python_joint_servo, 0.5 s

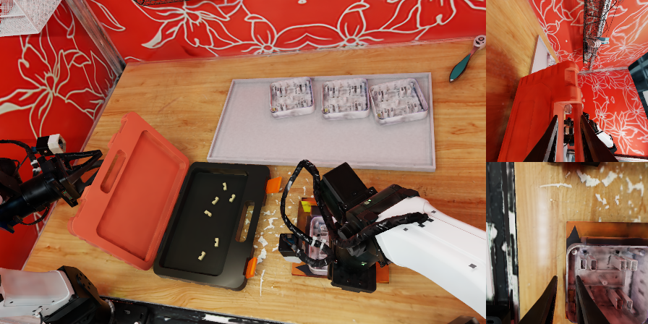R joints 39 71 32 -39 -16 -52, 134 -138 38, -2 34 -94, 100 3 -1, 27. L joints 44 70 36 -44 82 -3, 250 309 195, 70 -71 -13, -1 -19 98, 32. Camera -92 -191 705, 53 32 -79, 19 -95 -26
right.servo_j([0.687, 1.235, 0.552, -0.686, -0.271, -0.907])
right.gripper.move(0.027)
left.servo_j([0.766, 1.217, 0.627, -0.772, 1.432, -0.061])
left.gripper.move(0.032)

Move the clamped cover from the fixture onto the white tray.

right.servo_j([0.689, 1.235, 0.551, -0.686, -0.271, -0.902])
right.gripper.move(0.008)
